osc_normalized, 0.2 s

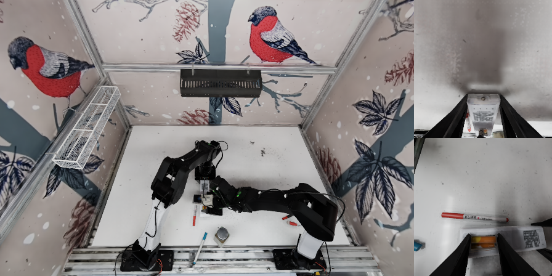R 206 80 39, 13 62 -78, 99 -2 15, 42. L 339 77 15, -13 2 -99, 0 -100 -2, 49. Camera -99 85 884, 64 -2 -76, -1 -100 2

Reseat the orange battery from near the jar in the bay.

[0.015, -0.004, 0.031, 0.000, 0.000, 0.000, 0.23, 0.000, 0.000, 0.000, 0.000, 0.000, 0.000, 0.87]
